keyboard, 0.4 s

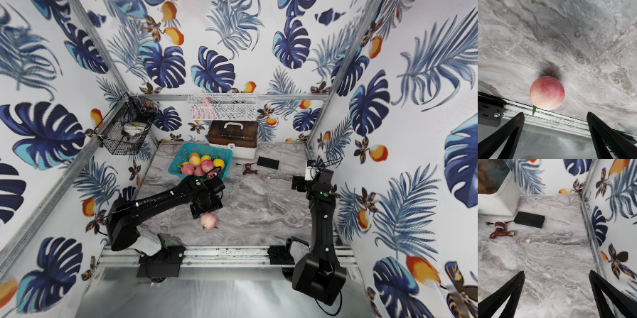R 317 689 424, 5 66 75, 100 1 -8, 93. L -150 771 297, 2 100 1, 92 -3 40, 92. Camera 895, 0 78 63, 100 0 0

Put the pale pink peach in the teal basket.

L> d1 s2 e1
